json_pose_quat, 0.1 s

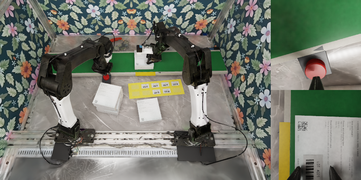R 443 -74 91, 8 43 -90, 99 5 11, 39. L 349 180 72, 10 -2 -100, -25 -97 0, 0. Camera -180 -17 838, 48 2 -88, 3 -100 -1
{"right": {"position": [0.443, -0.074, 0.091], "rotation": [0.121, -0.665, -0.713, -0.187], "gripper": 0.039}, "left": {"position": [0.349, 0.180, 0.072], "rotation": [0.004, 0.990, -0.128, 0.050], "gripper": 0.000}}

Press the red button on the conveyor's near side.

{"right": {"position": [0.443, -0.075, 0.088], "rotation": [0.124, -0.666, -0.713, -0.178], "gripper": 0.048}, "left": {"position": [0.351, 0.180, 0.071], "rotation": [0.004, 0.990, -0.128, 0.051]}}
